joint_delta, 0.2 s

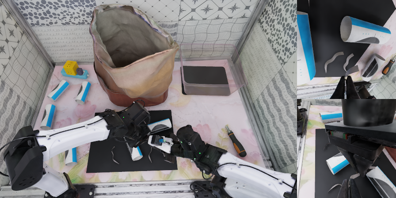R joints 48 52 18 5 -18 -22, 157 -47 127, 31 82 -48, 95 -26 16, 2. L joints -56 93 64 -37 8 -87, 197 -19 106, 10 -44 -90, 50 -76 42, 2. Camera -88 -40 850, 54 1 -84, -3 -100 -3

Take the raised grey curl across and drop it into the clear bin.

R498498498501497500499 L499500500501500500540
